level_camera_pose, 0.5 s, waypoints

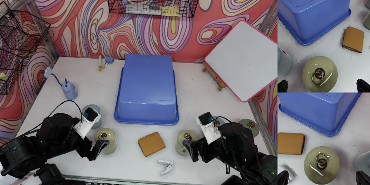R 210 589 281, -36 64 68, 88 -1 47, 93. L -146 583 291, 55 63 55, 72 -2 -70, 93. Camera 736, 0 77 64, 100 0 0
R553647320464564568588499547093 L464646323555563555572498430093

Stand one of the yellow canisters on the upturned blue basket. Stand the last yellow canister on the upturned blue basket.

R549660326464564568588499548094 L466660328552565555573500431093
